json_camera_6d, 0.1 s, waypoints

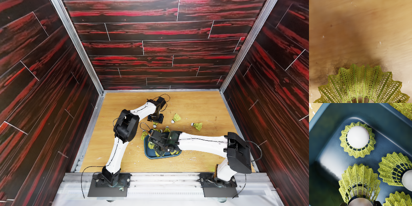R 35 272 780, -20 39 90, 73 -55 40, 24. L 10 143 984, 5 53 85, 97 19 -17, 63. Camera 884, -2 -63 -77
{"right": {"position": [0.035, 0.272, 0.780], "rotation": [-0.651, -0.738, 0.176, 0.733, -0.552, 0.398], "gripper": 0.024}, "left": {"position": [0.010, 0.143, 0.984], "rotation": [0.245, -0.830, 0.500, 0.968, 0.186, -0.167], "gripper": 0.063}}

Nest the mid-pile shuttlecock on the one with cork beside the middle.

{"right": {"position": [0.035, 0.278, 0.782], "rotation": [-0.656, -0.735, 0.172, 0.725, -0.549, 0.416], "gripper": 0.019}, "left": {"position": [0.010, 0.146, 0.988], "rotation": [0.248, -0.835, 0.491, 0.967, 0.186, -0.173], "gripper": 0.051}}
